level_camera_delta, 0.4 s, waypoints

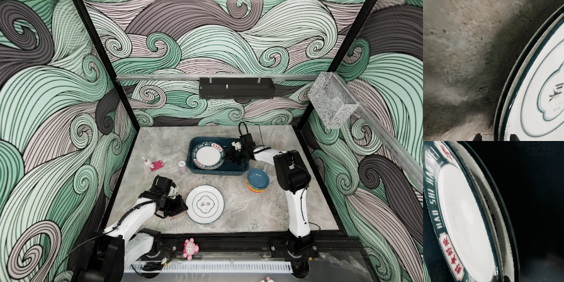R 76 843 580, -76 62 21, 59 79 -17, 3. L -133 849 285, 50 85 12, 83 -52 22, 23. Camera 884, 0 76 65, 100 0 0

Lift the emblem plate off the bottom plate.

R500500500500500500512 L500500499500500500477
